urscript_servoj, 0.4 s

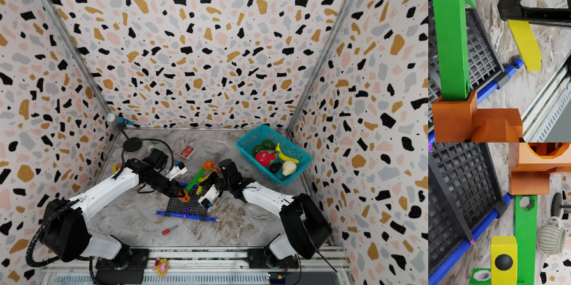R joints 35 86 46 -1 -30 -105, 271 -10 131, 25 78 -57, 31 50 81, 10. L joints -27 85 63 -54 38 -2, 216 79 155, -10 -64 -77, -48 -65 60, 30. Camera -114 -55 889, 64 -1 -76, 0 -100 1
servoj([0.6145, 1.5058, 0.7941, -0.0115, -0.5202, -1.8303]) # right
rq_move(231) # right
servoj([-0.4724, 1.4817, 1.1020, -0.9440, 0.6558, -0.0297]) # left
rq_move(182) # left

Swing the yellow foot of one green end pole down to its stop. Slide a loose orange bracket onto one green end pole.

servoj([0.6156, 1.5048, 0.7912, -0.0143, -0.5152, -1.8252]) # right
rq_move(255) # right
servoj([-0.4781, 1.5155, 1.1317, -0.9359, 0.6544, -0.0532]) # left
rq_move(212) # left
